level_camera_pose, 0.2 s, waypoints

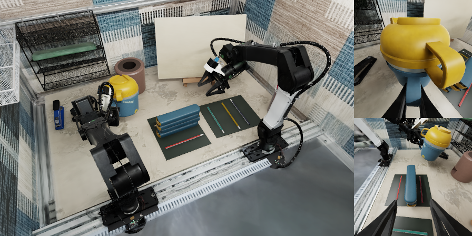R 118 661 769, -82 43 -38, -42 0 91, 66. L -246 683 665, 22 43 87, 97 -9 -20, 19. Camera 851, 0 74 67, 100 0 0
R529665442418543462458500591066 L439671416522543587597491480019

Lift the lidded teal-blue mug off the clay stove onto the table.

R530665442418543462458500591066 L443669411540532586591499458000
